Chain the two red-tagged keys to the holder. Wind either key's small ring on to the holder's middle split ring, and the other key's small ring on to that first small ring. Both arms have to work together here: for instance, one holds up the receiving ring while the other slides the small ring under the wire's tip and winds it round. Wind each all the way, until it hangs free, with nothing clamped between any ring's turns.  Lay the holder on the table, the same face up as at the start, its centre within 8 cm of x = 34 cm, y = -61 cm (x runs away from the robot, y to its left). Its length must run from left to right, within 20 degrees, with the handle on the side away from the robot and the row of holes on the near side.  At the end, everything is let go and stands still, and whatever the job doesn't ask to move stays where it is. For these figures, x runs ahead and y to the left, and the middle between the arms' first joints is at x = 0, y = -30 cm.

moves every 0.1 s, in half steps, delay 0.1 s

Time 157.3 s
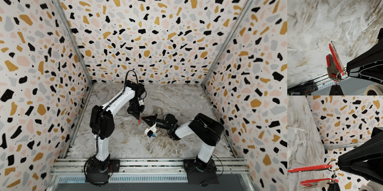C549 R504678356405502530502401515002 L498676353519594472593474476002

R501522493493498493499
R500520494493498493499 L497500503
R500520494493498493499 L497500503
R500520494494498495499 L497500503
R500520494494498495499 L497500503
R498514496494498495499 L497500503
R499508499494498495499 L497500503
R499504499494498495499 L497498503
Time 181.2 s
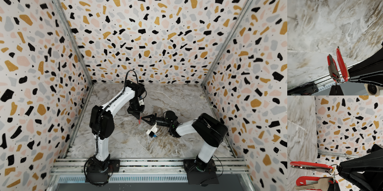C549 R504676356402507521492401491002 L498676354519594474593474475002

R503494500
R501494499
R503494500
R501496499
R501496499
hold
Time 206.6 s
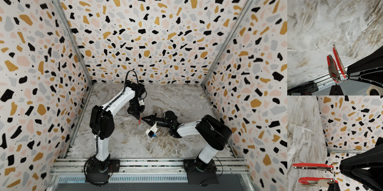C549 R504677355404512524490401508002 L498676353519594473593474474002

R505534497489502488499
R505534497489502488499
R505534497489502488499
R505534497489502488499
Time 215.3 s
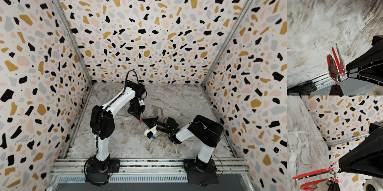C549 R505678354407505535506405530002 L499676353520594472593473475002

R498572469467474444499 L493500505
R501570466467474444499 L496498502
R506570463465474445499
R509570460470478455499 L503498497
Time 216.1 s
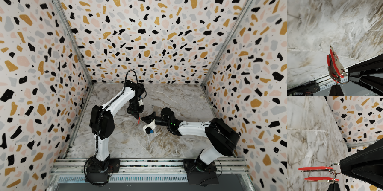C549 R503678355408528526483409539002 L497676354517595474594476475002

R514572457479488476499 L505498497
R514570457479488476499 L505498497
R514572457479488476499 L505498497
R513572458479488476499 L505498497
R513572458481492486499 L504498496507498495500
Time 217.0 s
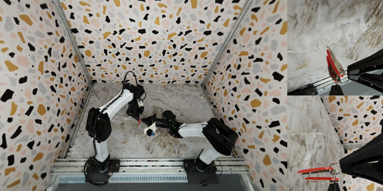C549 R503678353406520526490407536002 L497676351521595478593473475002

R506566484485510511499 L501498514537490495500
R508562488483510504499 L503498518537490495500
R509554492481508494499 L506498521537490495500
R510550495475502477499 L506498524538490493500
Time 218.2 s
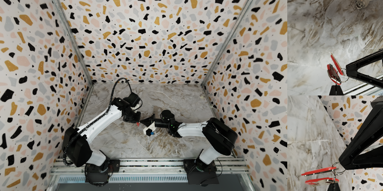C549 R501679351405524520487412546002 L495676348530594514594474477002

R517552496489502479499 L516502530513500501500
R517550496489502479499 L515502529513500498500
R515550495489502479499 L513502528510498498500
R514550493489502479499 L511500523508498497500
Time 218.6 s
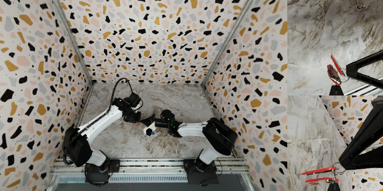C549 R502679351405525521487412546002 L495676349529594516594475476002

R514548491489500482499 L510498519507500498500
R512546489489500482499 L507496514507500498500
R511544488490498484499 L505496510
R510544485490498484499 L503496508
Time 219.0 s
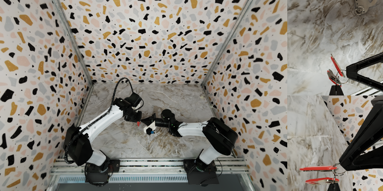C549 R502680353406526522487413547002 L496677351530594518594475476002

R510544485490498484499 L503496505
R509544484489496482499 L503496505
R509544484489496482499 L503496503
R509546481489496482499 L503496503
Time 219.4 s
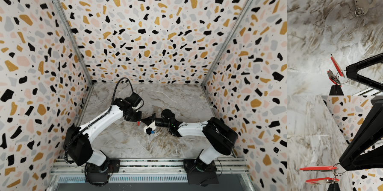C549 R503679353406526523487413547002 L497676352530594519594475476002

R509546481489496482499
R509546481489496482499
R507538483479498487499 L501498501504498498500
R506532484471502490499 L501498501508498497500
R505526486463504494499 L501498499512496495500
R502516486463504497499 L500494497515496495500
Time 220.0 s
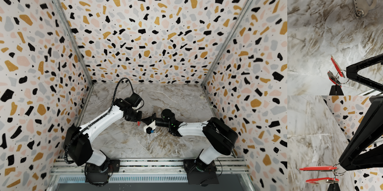C549 R503680354407527524488415551002 L497677352530593520594475475002

R501510487469502499499 L497490497512496495500
R499504489469502499499 L499490499511496496500
R498500490467504501499 L499494499511496496500
R496500489470502500499 L498496496510496495500
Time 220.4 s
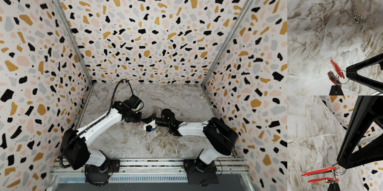C549 R503680354407528523492422561002 L497677352531591527594476475002

R498502487469504502499 L498496496511496496500
R498502487468506506499 L500496494512496495500
R499502486465506506499 L500498494514496496500
R498504485465508509499 L498498493512496495500
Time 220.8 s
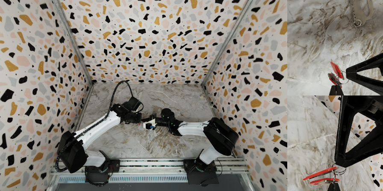C549 R503680354407529523496430572002 L497677353532589533594476475002

R498504485465508509499 L498498493512496495500
R498504485465510509499 L498500493512496495500
R498502487475506507499 L498500496510496498500
R496502489483504504499 L498500496506498500500
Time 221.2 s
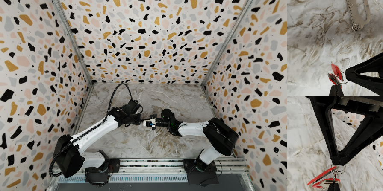C549 R503681353407528523503443582002 L497677352533585540594475475002

R498502490492502501499
R498502490
R498502490 L498502496
R496502489 L498502496
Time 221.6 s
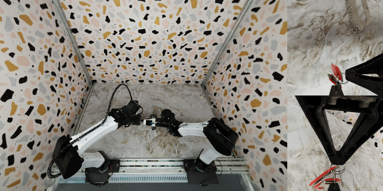C549 R503681353407528524506446584002 L497676352533585542594475475002

R496502489 L498502496
R496502489 L498502496
R498502490
R498502490
R498502490
R498500490490502502499 L499502499508498497500
R498496490483504504499 L497502497518494495500
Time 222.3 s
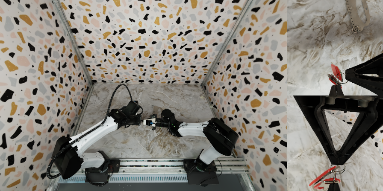C549 R503681353407528524506447585002 L497676352534584543594475475002

R498492490476506506499 L499502499527492494500
R500486494473506506499 L500500503529490494500
R501482499472508507499 L502498507531490492500
R500478500472510507499 L502498510532488491500
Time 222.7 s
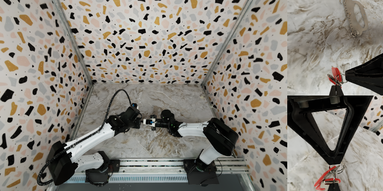C549 R503682352407529522507457590002 L497677350535577553593476474002

R499476501474510509499 L501496511535488491500
R497474503474512512499 L500494516535486491500
R496472504475512513499 L498492517535484491500
R496470504475512513499 L500490518536484492500
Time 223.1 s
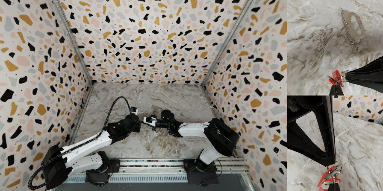C549 R503682351407531521512472595002 L497679349537567565593475473002

R495470503477510514499 L497488519538484491500
R495468503477510514499 L497488519538484491500
R495468503487508512499 L497484519529486491500
R495466503494506510499 L497482519521488494500
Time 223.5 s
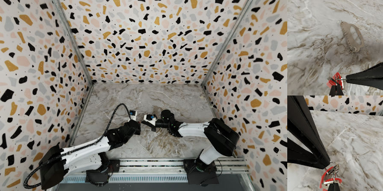C549 R503683351407532521517486598002 L497679349536554576593476473002

R493464505502504510499 L497486519513490498500
R493466505505504510499 L497486516508492499500
R493468505506502508499 L497488516508492499500
R495470503506502505499 L497490513507494501500
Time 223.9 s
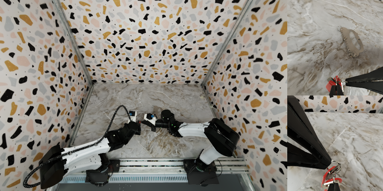C549 R503682351407531521519490598002 L497679350536550579593475473002

R495472503506502505499 L498492511506494502500
R494478500504500504499 L496498510503496503500
R493484496 L495502506
R494486495 L496504502
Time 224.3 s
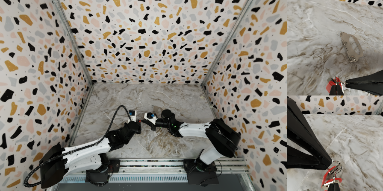C549 R504681352408530524522489597002 L498677351535547581593475475002

R494486495503496503499 L499504499
R494486495503496503499 L499504499
R494486495504496504499 L497504500
R494488495504496504499 L499504499
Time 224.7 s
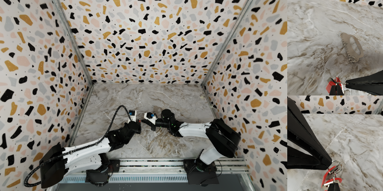C549 R503681352408530524522489597002 L497677351535547581593475475002

R496488496504496504499 L499504499
R496488496504496504499 L499504499
R496488496504496504499 L499504499
R497488497504496504499 L500504497
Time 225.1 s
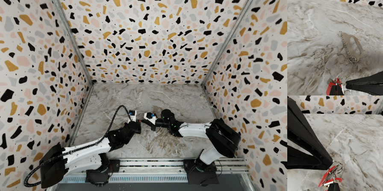C549 R503680352408530524522489597002 L497677351534547581594476474002

R497488497503496505499 L500506497
R497490497 L499506499
R497490497 L499506499
R497490497 L500506497
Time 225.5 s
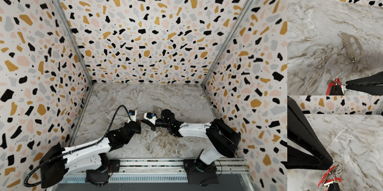C549 R503680352408530524522489597002 L497677351534547581594476475002

R497490497 L500506497
R497492497 L499506499
R497492497 L500506497
R497492497 L500506497
R497494497 L500508497
R497494497 L500508497
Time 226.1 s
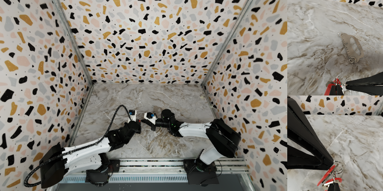C549 R503680352408530524521489597002 L497676351534547581594476475002

R497494497 L500508497
R497494497 L500508497
R499494499 L500508497
R499496499 L500508497
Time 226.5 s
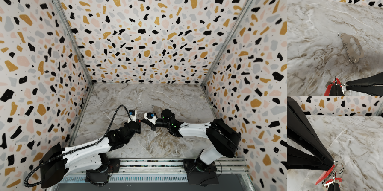C549 R503680352407529524521488597002 L497676351534547581594476475002

R499496499 L500508497
R499496499 L500508497
R499496499 L500508497
R499496499 L500508497
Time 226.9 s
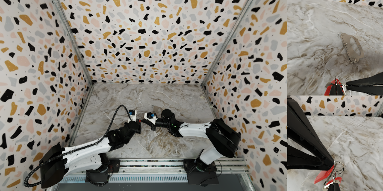C549 R503680352407529523521488597002 L497676351534547581594476475002

L500508497
L500508497
L500508497
L500508497
L500508497
L500508497
L500508497
L500508497
L500508497
L500508497
L500508497
L500508497
L500508497
R500502503 L500508497
R502508504 L500508497
R502508504 L500508497499500501514
R503506503 L500508497499500501514
R503508503 L500508497499500501510
R505512507498506496499 L501508496
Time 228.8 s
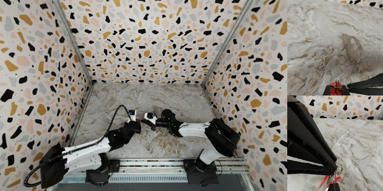C549 R503679351406526521519488598002 L497676351534547582594476475014

R505512507498506496499 L501508496
R505512507498506496499 L501508496
R505512507498506496499 L500508497
R505512507498506496499 L500508497
R505512507498506496499 L498506493
R505510507498506496499 L495502488
R505510507498506496499 L494502489
R503508508498504496499 L495502490
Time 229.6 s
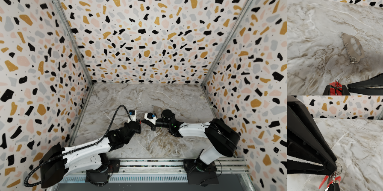C549 R503679351406526521519488598002 L497676351534547582594476475015

R505508510498506496499 L495502493
R506508511498506496499 L494504495
R506508511498506496499 L494502495
R506508511498506496499 L494504495
R505508510498506496499 L493504496
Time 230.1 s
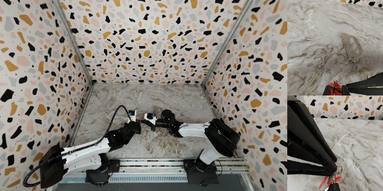C549 R503679351406526521518488598002 L497676351534547581594475475015

R505506510498506496499 L493504496
R505504510 L493506499
R503502508 L496508499
R502498507 L496506499
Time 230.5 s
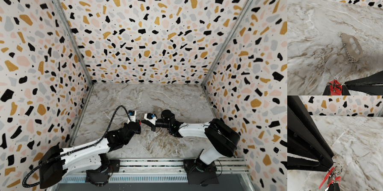C549 R503681351407529522520489597002 L497676350534547581594475475015

R500496503 L497506500
R499494501 L497504500
R499494501
R499494501
R499494501
R497494500
R499494501
R499494501
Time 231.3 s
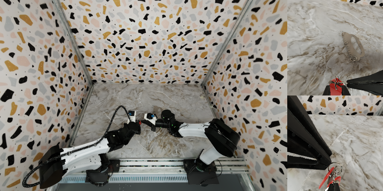C549 R503681351407529523520489597002 L496676350533547581594476475015

R499494501
R497494500
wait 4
R501502501514496496499 L501500501487504502500
R501504501528492493499 L501502501478508504500
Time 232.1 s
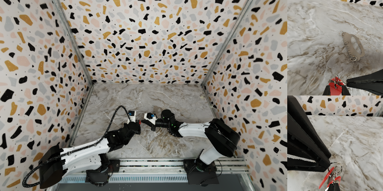C549 R503680352407529523520488597002 L496677350533548581594476475015

R500504503541488490499 L504498501468510506500
R500506503546486487499 L513490501465514504500
R502506504549486487499 L517492496462516504500
R500508506550484488499 L512500492459518507500
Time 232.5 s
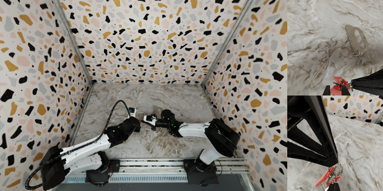C549 R503680352407529523514470594002 L495677352532559574595477477015

R502508507550484488499 L512506489458518508500
R501508508552484487499 L511504488458518508500
R499504507552484487499 L512502487458520508500
R498504506553484488499 L511500488459520507500
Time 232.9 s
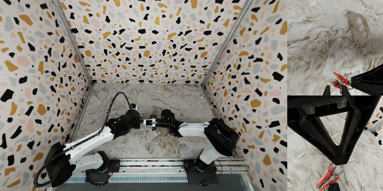C549 R503681352407529523503445583002 L496677353532575558595477478015

R500506506550484488499 L511500488459520507500
R500510506550486488499 L509502487459520507500
R500508506550486488499 L510502485458520505500
R500506506550484488499 L508500485458520505500
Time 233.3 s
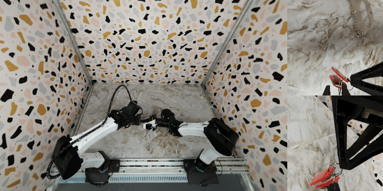C549 R503681353407530523494429570002 L496678353531585543595477478015

R500506506552484487499 L509500484456520507500
R500506506552484487499 L507500483456518507500
R500506506552486487499 L507502483456518507500
R500508506550486488499 L503502481456518507500
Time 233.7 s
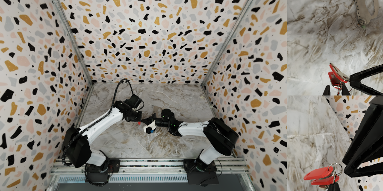C549 R503681353407530523485414549002 L497678355528592525595477477015

R500508506550486488499 L502502480456518507500
R499508507550486488499 L502500480455516506500
R500506506552484487499 L501500477455516506500
R500504506552484487499 L501502477454516504500
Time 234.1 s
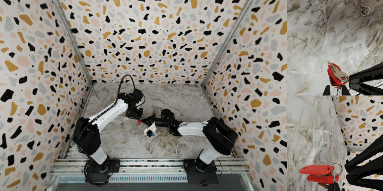C549 R503681353407530523476407526002 L497679356525597507595477476015

R499502504552484487499 L500502476452516506500
R497506503550486488499 L498502475452514506500
R499508501549486487499 L497500473451514507500
R499508501549486487499 L497498470451514507500
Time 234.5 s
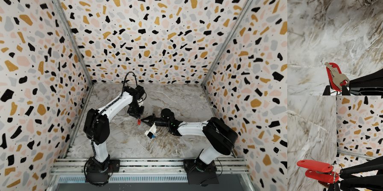C549 R503681354407530524470405501002 L498681358521597489594477475015

R499508501538490491499 L497494468459510504500
R499508501524492494499 L494492465470506500500
R499508501513496498499 L492490464477504499500
R499508501506498500499 L495488472483502498500
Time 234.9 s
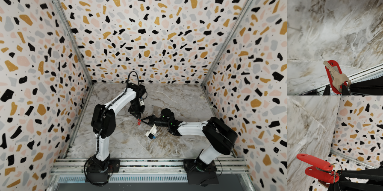C549 R503681354408530524466408483002 L498682357517596476594477474015

R499506501 L497488476484502497500
R499506501 L499488477486500498500
R500506500 L500492482489500498500
L501496487490500499500
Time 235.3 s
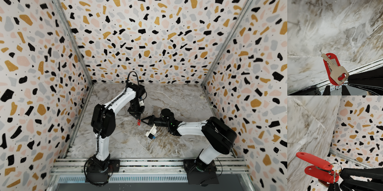C549 R502682354407529524466408481002 L498680355517594472593475474015

L501500493494500500500
hold
R503504500
R503506500
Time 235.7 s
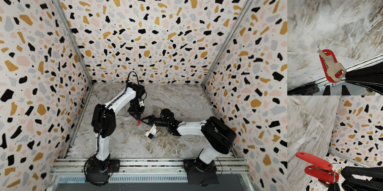C549 R502681354407528524467408480002 L498680354517594469593474475015

R503506500
R503506500
R503506500
R501504499
R501504499
R501504499
R501504499
R501504499
R501504499
R501504499
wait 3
L499504501
L497506500
L499510499
